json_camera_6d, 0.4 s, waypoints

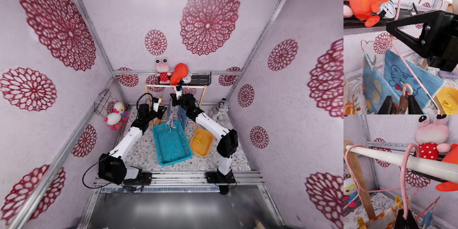R -1 -149 768, -63 -58 51, 78 -46 43, 4. L -54 -47 755, 67 -44 59, 74 41 -53, 22. Camera 891, 0 -63 -77
{"right": {"position": [-0.001, -0.149, 0.768], "rotation": [0.018, -0.671, -0.741, 0.778, -0.456, 0.432], "gripper": 0.004}, "left": {"position": [-0.054, -0.047, 0.755], "rotation": [0.011, -0.799, -0.601, 0.739, 0.412, -0.534], "gripper": 0.022}}

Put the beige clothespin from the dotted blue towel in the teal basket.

{"right": {"position": [0.005, -0.152, 0.772], "rotation": [0.035, -0.675, -0.737, 0.853, -0.364, 0.374], "gripper": 0.000}, "left": {"position": [-0.074, 0.057, 0.682], "rotation": [0.149, -0.916, -0.372, 0.897, 0.284, -0.338], "gripper": 0.021}}
